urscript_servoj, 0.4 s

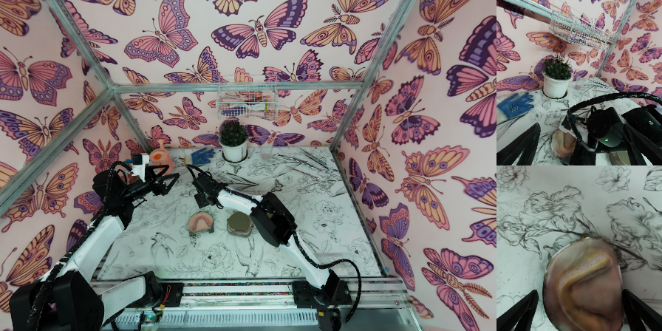R joints 53 140 112 -27 13 18, 399 147 31, 51 30 -81, 51 -86 -1, 95. L joints 14 70 43 16 60 -8, 358 244 277, 69 -72 -8, -67 -68 31, 95. Camera -49 -48 798, 64 0 -77, -1 -100 -1
servoj([0.9186, 2.4400, 1.9555, -0.4799, 0.2289, 0.3055]) # right
rq_move(1) # right
servoj([0.2470, 1.2291, 0.7452, 0.2815, 1.0402, -0.1310]) # left
rq_move(1) # left

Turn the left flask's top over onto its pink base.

servoj([0.9048, 2.5012, 2.0657, -0.5646, 0.2197, 0.2959]) # right
rq_move(0) # right
rq_move(0) # left
